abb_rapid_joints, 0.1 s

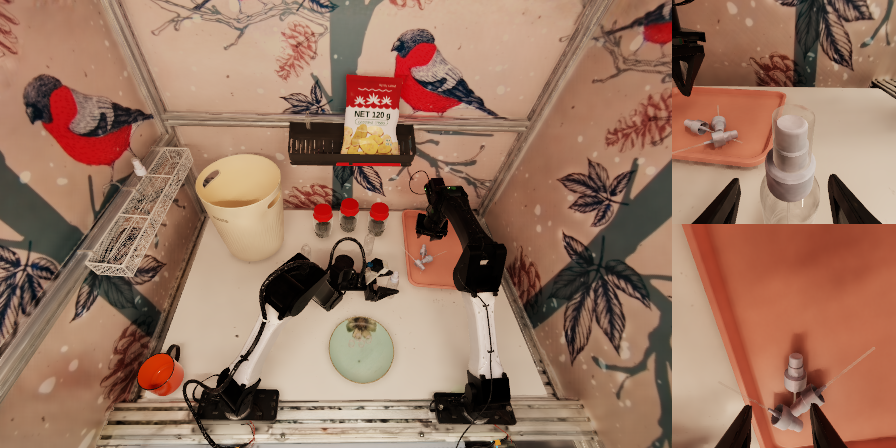R joints 6 145 141 -76 1 20, 520 -258 88, 16 0 -99, -25 -97 -4, 39. L joints -38 135 63 65 47 7, 337 -120 78, 7 -99 -10, -100 -7 -3, 59. Camera -153 78 916, 66 -1 -75, 1 -100 3
T_ROB_R: MoveAbsJ [5.5,145.1,141.2,-76.1,0.6,19.7], vmax, fine, tool0;
T_ROB_R: g_MoveTo 39.5;
T_ROB_L: MoveAbsJ [-37.9,135.3,63.2,65.2,47.4,7.1], vmax, fine, tool0;
T_ROB_L: g_MoveTo 59.4;

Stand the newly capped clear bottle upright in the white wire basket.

T_ROB_R: MoveAbsJ [4.8,150.0,147.2,-82.0,1.0,21.6], vmax, fine, tool0;
T_ROB_R: g_MoveTo 39.7;
T_ROB_L: MoveAbsJ [-38.5,132.7,63.2,53.5,46.2,11.6], vmax, fine, tool0;
T_ROB_L: g_MoveTo 59.7;
